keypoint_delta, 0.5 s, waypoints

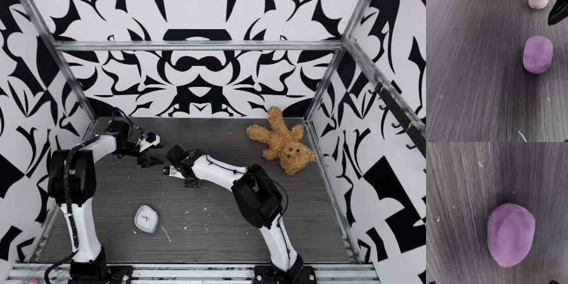R -65 825 484, 6 89 46, 6 -46 89, 72. L -219 798 563, 85 50 15, 14 5 -99, 79. Camera 891, 1 78 62, 100 -1 0

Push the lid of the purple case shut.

R500473496492502499496492510 L500492499501501498500497507
